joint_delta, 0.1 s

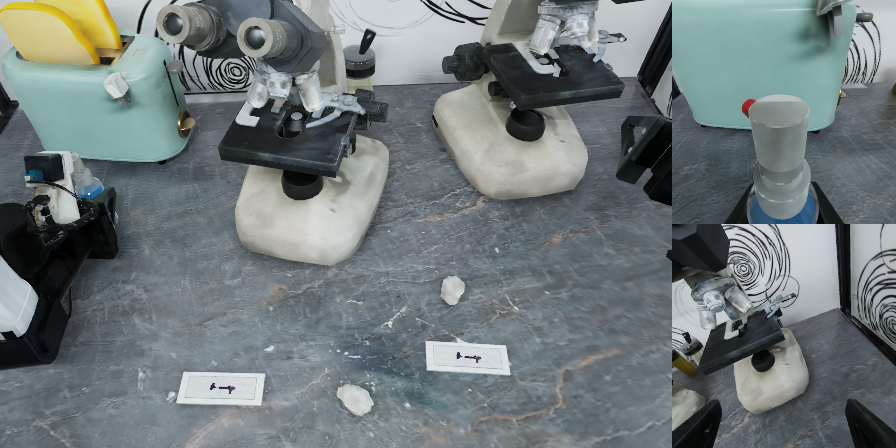R joints -13 61 23 26 -8 17, 355 -356 196, 98 -7 -20, -13 -94 -31, 94. L joints 5 127 32 87 9 2, 454 319 47, 99 -7 -13, -7 -100 0, 34. Camera -59 3 553, 66 -1 -75, -4 -100 -2

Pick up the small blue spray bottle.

L501490499492502495466
